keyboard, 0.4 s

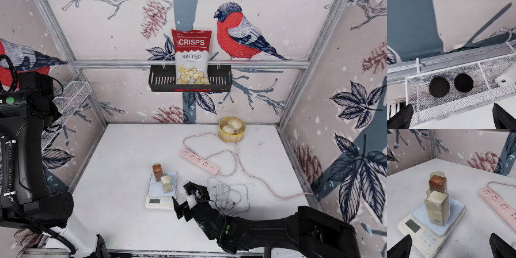R -40 660 301, -54 28 79, 82 -1 57, 93. L -533 395 398, -77 59 25, 29 -3 96, 93. Camera 802, -1 71 70, 100 1 0

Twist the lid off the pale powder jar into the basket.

-
